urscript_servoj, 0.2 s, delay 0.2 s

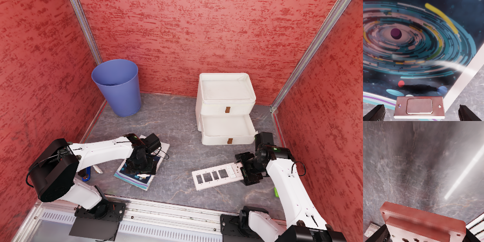R joints -2 63 48 -66 -13 69, 191 -274 127, 17 21 -96, -92 -31 -23, 70. L joints -40 86 48 -54 2 -44, 169 156 49, -4 0 -100, 7 -100 0, 79. Camera -114 -32 821, 62 4 -78, 10 -99 2
servoj([-0.0332, 1.0914, 0.8388, -1.1507, -0.2253, 1.2077]) # right
rq_move(53) # right
servoj([-0.6941, 1.5024, 0.8384, -0.9395, 0.0376, -0.7694]) # left
rq_move(29) # left

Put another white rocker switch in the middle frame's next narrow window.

rq_move(101) # right
servoj([-0.6912, 1.5061, 0.8135, -0.9131, 0.0353, -0.7636]) # left
